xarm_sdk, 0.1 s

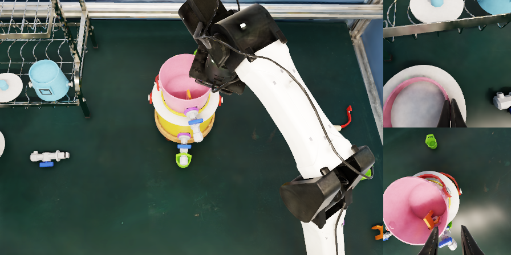R 397 -88 248, 34 -1 -94, -33 -94 -11, 30. L 335 426 56, 68 -12 -72, -17 -99 0, 3. Camera -4 4 866, 43 -6 -90, -3 -100 5
right.set_servo_cartesian([397.4, -87.7, 247.8, -173.6, -18.9, -21.3])
right.set_gripper_position(265)
left.set_servo_cartesian([335.0, 426.2, 56.0, 179.8, -44.0, -9.3])
left.set_gripper_position(31)

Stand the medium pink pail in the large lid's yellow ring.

right.set_servo_cartesian([398.5, -87.9, 250.5, -173.3, -19.3, -21.5])
right.set_gripper_position(278)
left.set_servo_cartesian([335.3, 426.4, 56.2, 179.8, -44.1, -9.4])
left.set_gripper_position(0)
